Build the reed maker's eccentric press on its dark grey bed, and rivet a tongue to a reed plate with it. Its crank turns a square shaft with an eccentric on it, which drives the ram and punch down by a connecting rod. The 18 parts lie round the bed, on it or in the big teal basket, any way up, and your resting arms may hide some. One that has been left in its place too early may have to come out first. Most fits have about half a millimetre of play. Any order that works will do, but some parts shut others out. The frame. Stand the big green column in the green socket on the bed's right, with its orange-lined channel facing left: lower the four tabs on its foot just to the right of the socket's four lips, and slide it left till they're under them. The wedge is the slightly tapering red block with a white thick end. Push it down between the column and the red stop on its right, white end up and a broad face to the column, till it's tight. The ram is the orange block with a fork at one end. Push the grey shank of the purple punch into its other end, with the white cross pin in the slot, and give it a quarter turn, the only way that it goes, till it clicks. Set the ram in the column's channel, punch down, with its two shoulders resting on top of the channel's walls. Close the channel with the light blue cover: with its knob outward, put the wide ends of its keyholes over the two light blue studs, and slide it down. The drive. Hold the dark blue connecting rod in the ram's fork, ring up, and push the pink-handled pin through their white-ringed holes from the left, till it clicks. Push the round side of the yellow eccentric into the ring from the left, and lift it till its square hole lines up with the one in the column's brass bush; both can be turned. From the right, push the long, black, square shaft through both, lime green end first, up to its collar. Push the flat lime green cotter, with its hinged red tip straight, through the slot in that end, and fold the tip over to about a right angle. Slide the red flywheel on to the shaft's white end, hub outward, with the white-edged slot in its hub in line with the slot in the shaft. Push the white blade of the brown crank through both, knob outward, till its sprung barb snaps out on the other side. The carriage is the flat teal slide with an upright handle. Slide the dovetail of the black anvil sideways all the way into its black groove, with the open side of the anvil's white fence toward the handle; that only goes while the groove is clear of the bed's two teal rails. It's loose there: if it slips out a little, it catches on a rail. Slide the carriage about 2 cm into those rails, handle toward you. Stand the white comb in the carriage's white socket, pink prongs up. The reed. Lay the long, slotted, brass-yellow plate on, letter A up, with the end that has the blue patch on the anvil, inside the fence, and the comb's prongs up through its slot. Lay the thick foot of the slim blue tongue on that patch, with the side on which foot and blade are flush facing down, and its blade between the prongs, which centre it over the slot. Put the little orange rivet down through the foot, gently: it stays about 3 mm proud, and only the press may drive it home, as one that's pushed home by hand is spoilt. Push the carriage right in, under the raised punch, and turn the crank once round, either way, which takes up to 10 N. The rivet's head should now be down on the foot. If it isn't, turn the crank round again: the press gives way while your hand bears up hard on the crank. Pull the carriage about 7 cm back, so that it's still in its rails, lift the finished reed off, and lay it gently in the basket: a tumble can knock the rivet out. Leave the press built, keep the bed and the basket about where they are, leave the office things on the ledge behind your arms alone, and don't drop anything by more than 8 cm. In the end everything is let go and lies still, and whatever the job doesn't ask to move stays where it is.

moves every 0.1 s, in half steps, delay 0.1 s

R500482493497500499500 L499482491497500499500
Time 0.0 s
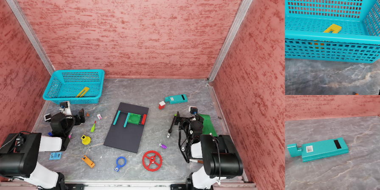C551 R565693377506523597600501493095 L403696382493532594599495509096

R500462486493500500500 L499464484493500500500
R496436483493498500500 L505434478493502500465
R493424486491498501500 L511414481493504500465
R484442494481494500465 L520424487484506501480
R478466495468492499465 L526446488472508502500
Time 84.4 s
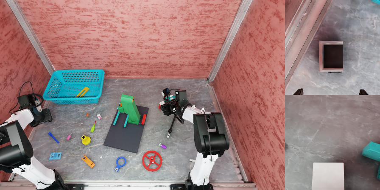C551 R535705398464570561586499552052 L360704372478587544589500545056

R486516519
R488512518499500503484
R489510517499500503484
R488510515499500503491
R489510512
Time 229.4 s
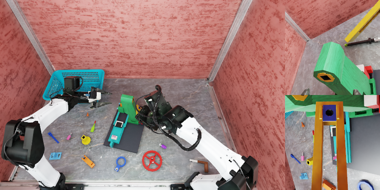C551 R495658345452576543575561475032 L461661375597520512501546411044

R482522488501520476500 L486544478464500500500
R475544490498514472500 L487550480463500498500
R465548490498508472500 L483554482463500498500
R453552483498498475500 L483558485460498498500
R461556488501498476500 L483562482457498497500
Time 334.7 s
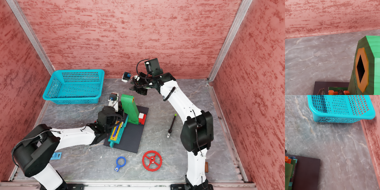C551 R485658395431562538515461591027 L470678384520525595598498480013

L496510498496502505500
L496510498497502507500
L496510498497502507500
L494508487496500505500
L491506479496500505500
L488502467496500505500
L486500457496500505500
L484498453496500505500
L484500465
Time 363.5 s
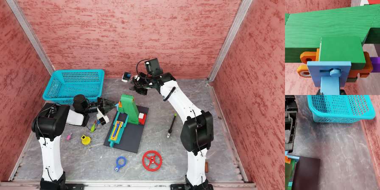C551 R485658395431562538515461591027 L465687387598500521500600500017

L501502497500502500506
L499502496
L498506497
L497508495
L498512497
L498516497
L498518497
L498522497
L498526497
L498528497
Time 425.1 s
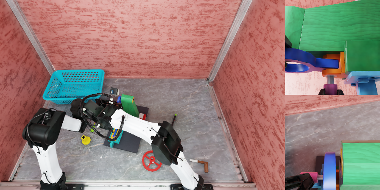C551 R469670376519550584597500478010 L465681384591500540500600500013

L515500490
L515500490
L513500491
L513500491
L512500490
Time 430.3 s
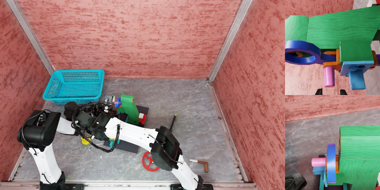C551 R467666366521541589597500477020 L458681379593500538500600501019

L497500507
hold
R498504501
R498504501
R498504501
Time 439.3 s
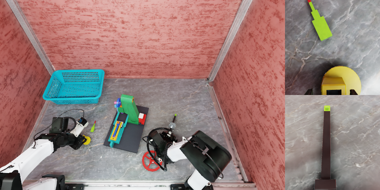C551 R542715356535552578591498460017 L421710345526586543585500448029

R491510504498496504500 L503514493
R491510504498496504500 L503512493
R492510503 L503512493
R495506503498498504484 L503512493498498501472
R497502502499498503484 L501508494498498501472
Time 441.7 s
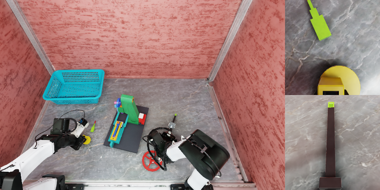C551 R541716357534553578592500460010 L421711343526587541586499449022

R483432485497490499491 L521406506505490475490
R479412497499476503491 L541406526511486462490
R479402512503464505491 L558416534510486450490
R479408523505452504491 L565434536506486443490
R480418525504446499491 L568436541506486441490
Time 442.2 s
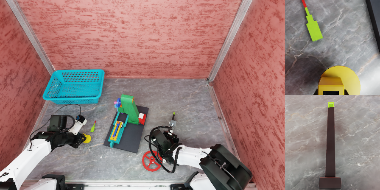C551 R540704355522556580596502473010 L425703343535585540589484457022

R478432522504440495491 L566430552508486440490
R469432523507436496491 L564422561511486437490
R465426523511434498491 L564418563511488437490
R462420523512432499491 L561414567513490436490
R459416525516430502491 L560410568512492435490
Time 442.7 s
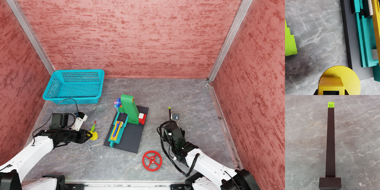C551 R541697357499559581600499502010 L434700347554574540584455470022

R454404528517430503491 L557408568512494435490
R449390531523428506491 L557404568512496435490
R447380533527426508491 L552402568512498435490
R451382530529428507491 L549400571510500436490
R453388526528426506491 L546398570510502436490
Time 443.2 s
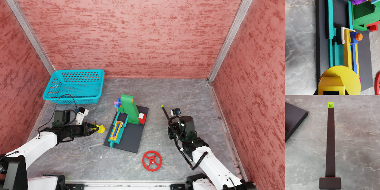C551 R540691359473562574595503533010 L442696355572557540567428482022

R453396524525426505491 L542394571509506437490
R458400520525426505491 L540394567509508437490
R459404518526426507491 L535392568507510438490
R461406514526426507491 L533394564506512441490
R461410509526428507491 L528394561506514443490
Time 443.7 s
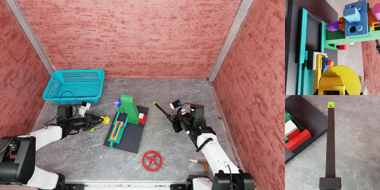C551 R538683364448561560578506562010 L448691365585536538541409493022

R463412505524428508491 L524394558508514447490
R465416502524428508491 L520398552508516454490
R468420502523428509491 L515402548508516458490
R470424498522430512491 L510406541510516465490
R472426497519432514491 L507412536512516468490
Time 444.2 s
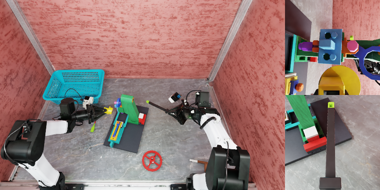C551 R536676368430559540552504585010 L452684376593516534516401502022

R462432497518438517491 L507420529511516473490
R456436495517446518491 L508426523513514477490
R455442489515458519491 L508432516515514483490
R455444487514472517491 L513440508517512486490
R452446486514480517491 L518444502518512491490
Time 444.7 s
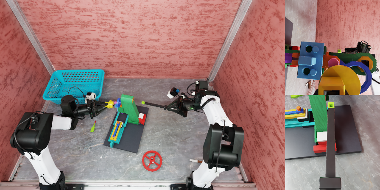C551 R533673371422558523530502595010 L453680381595505531503400507022

R455446489512486518491 L520450501519510492490
R462446494512488518491 L519452500518510495490
R471446495512492518491 L521456498519508497490
R475446495512492518491 L519456500519506497490
R476446497512492518491 L519458500521506498490
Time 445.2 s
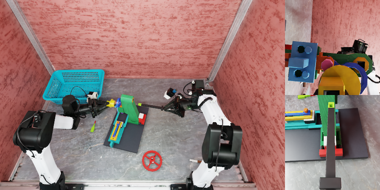C551 R530673370421558520527503596010 L456679380596503529501400509022

R478448495512492518491 L513458501521504498490
R478448495512492518491 L507458503521502498490
R478450495511492517491 L507458503521504498490
R483454497512494514491 L506458501521504498490
R488462496509496511491 L506458501521504498490
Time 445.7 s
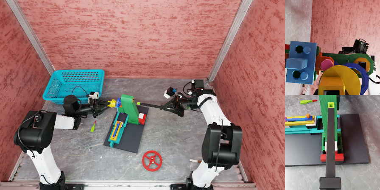C551 R528670370418554520525502597010 L457679380596503529501400509022

R492474496507498507491 L506458501521504498490
R497488499 L506460501521504498490
L504466499518504498490
R501504502 L504474495513504498490
R501506502 L501484494506502498490
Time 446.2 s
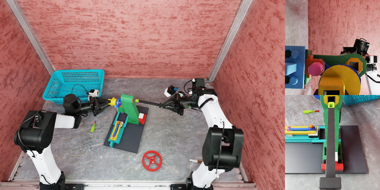C551 R527666370416550521523499597010 L458675381596500528500400500022

R501506502 L498490497
R501506502 L496494498
R503506501 L497498499
R502506499
R502506499 L498504501
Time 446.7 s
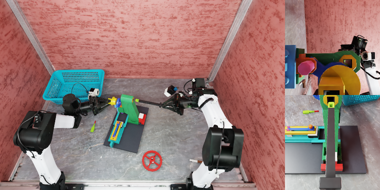C551 R527666370416550521523499597010 L458673380596499527500400499022

R502506499 L498504501
R502506499 L498504501
R502506499 L498504501
R502506499
R502506499
R502506499
R502506499
R497504502 L502504496498502501490
R492502503 L506502494
R489502502 L507504493500504500490
R488502503500498500491 L507504493
R491504504 L507502493
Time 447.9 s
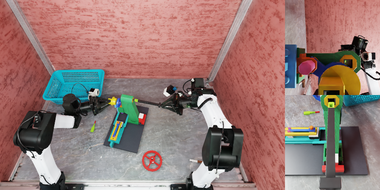C551 R526666370416550520523500597010 L458673380596500527500400500022

R493504504 L509504492
R494504506 L509504492
R496504505 L508504494
R498506504 L507504496
R498506504 L504504495
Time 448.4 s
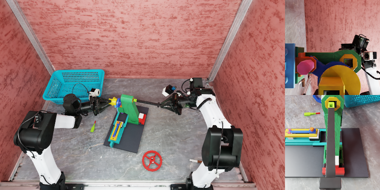C551 R525666370416550520523500597010 L459673380597500526500400500022

R498506504 L504504495
R499506503 L504504495
R501506502 L504504495
R501506502 L503504498
R501506502
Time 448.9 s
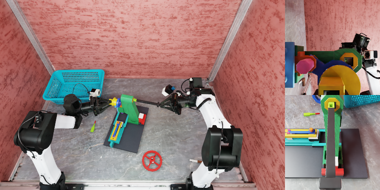C551 R524666370416550520523499597010 L460673379597499525500400499022

R500506500
R500504500
R500504500
R500504500
hold
hold
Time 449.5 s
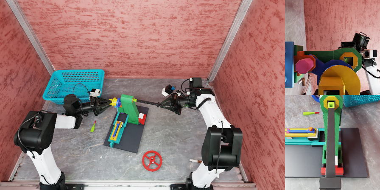C551 R524666371416550520523499597010 L460673379597499525500400499022

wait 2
R497500499
L504504499
R494500502 L506504498
R492498503 L507504500
R492498503 L507504500
R492500503 L507504500
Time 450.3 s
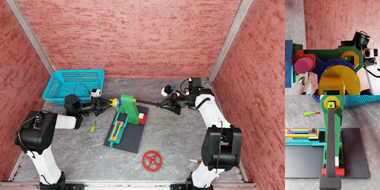C551 R523666371416550520523500597010 L461673379597499524500400499022

R491500504 L508504502
R489498505 L510504501
R488498503 L512504497
R488498503 L514504496
R491498501 L511502498
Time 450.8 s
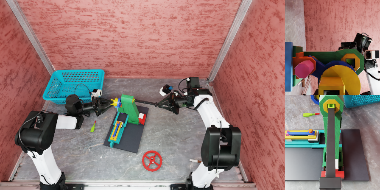C551 R521667371416550520523500597010 L463674379597499526500400499022

R496500501 L506502498
hold
hold
hold
R496500501 L501496504
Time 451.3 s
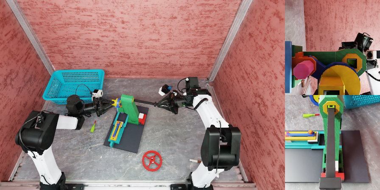C551 R521667371416550520522500597010 L463674379597499526500400499022

R491500501 L503492508
R483500504 L503488512500498500490
R480498506 L505484516
R478496507 L506480520
R478494507502502496491 L506476520500496500490
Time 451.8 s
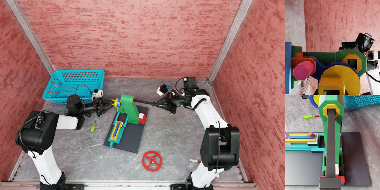C551 R518667372416550520522500597010 L464674379597500526500400500022

R477496505 L506472520
R476498504502502499491 L503470519
R477500505 L503466519
R480500506 L502464518
R486500504 L503464515507498500490
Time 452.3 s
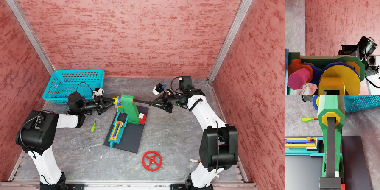C551 R513667373416550520523500597010 L465673381596501526500400503022

R486500504 L502462513507498500490
R486500504 L502460513509498499490
R482498505 L502456513509498499490
R486498504 L501458512511498498490
R491498504 L501458509511498498490
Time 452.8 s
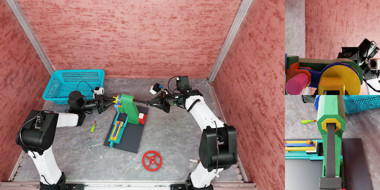C551 R510667373416550520523500597010 L465672382596502527500400504022

R495500503 L500458507512500499490
R497500502 L500458507512500499490
L500458507512500499490
L500458507513498498490
L501462504512498497490
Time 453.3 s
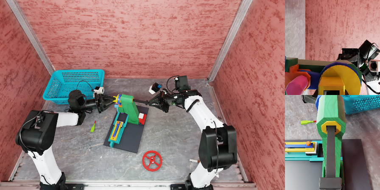C551 R510667374416550520523499597010 L465671383596502527501400504022

L499470503511498498490
L501482502506500498490
L501490502
hold
hold
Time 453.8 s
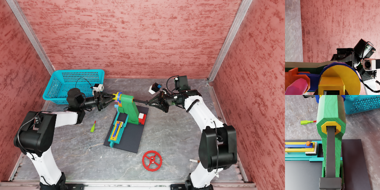C551 R510667374416550521523499597010 L465667384596500527500400500022

hold
hold
hold
hold
hold
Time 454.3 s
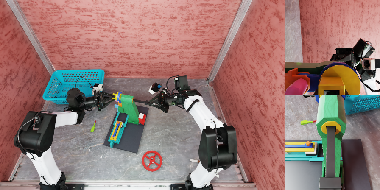C551 R510667374416550521523499597010 L465667384596499527500400499022

R497500502
R492500503 L502504499500504500490
R491500504 L502502499
R489500505 L501502502
R491500504 L501504502
R491500504 L501508502
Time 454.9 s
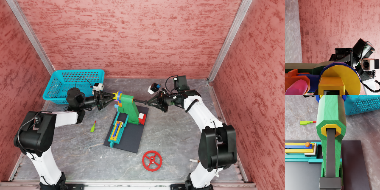C551 R508667374416550521523498597010 L465666384596499527499400498022

R491500504 L500510500
R491498504 L500510500
R486498504 L500510500
R484500505 L502510499
R483500507 L502508499
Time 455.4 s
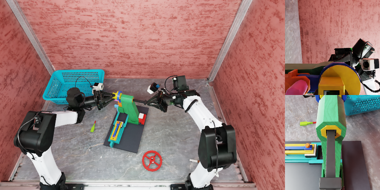C551 R508667374416550521524499597010 L465666384596499527499400497022

R483500507 L503508498
R478498507 L505508497
R476500507 L505508497
R477498508 L505508497
R477498508 L505508497
R477498508 L505506497
R478498507 L505506497
R478498507 L505506497
R477498508 L505506497
R477498508 L505506497
R477498508 L505506497
R477500508 L503506498
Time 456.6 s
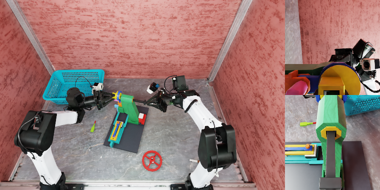C551 R507667374416550521524500597010 L465666384596499527499400498022

R478500507 L502502496
R484498505 L494498502
R497498502 L493500500
L493498500
L496498501
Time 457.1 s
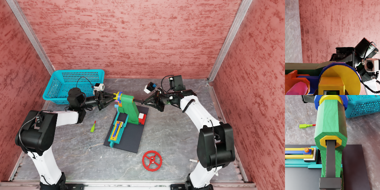C551 R504667375416550521523499597010 L466667384597499525499400499022

L496498501
L496500501
R497498502 L496498501
R491498504 L497498499
R483498507
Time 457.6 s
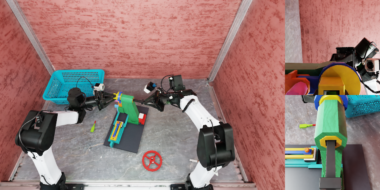C551 R504667375416551520523499597010 L466667384597499526499400499022

R478498507 L501498497500498500490
R472498509 L502498496
R466500510 L502498496
R462500511 L504498495
R454500514 L504498495
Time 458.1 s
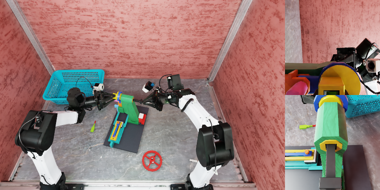C551 R502666375417552520524501597010 L465667384597499526499400499022

R449500514 L504498495
R451500516 L505498497
R466498510 L505498497
R477498508 L503498498
R478498507
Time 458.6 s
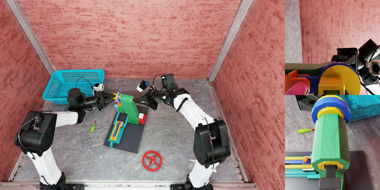C551 R496667377417552520524500597010 L466667384596499527500400500022

R477498508
R474498508505498504491
R474498508505498504491
R476498507505498504491
R480498506
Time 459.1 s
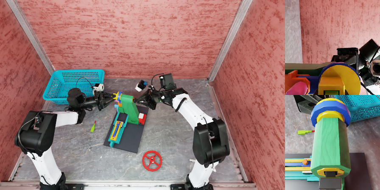C551 R494667377417552520524500597010 L466667384596499527500400499022

R487498506
R487498506
R489498505
R489498505
R491498504
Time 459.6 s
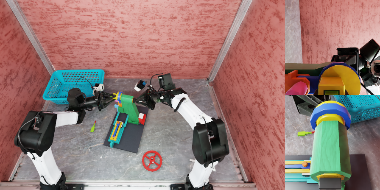C551 R493667378417552520524500597010 L466667384596499527500400499022

R493498504
R493498504
R493498504
R493498504
R493498504
R493498504
R495498503
R493498504
R493498504
R495498503
R493498504 L502500499
R492498503
R493498504 L502500499500500500514
R495498503 L502500499500500500511
R493498504 L502500499500500500510
R494498502 L495500511500494500500
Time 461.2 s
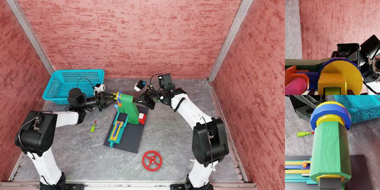C551 R493667378417551520524500597010 L467667382597500523500400500032

R495498503 L491498515500490500500
R492498503 L491498515500490500500
R495498503 L480498513500490500500
R495498503 L469500508500492500500
R498498504518500498491 L457500500
R502498506529500493491 L446500498
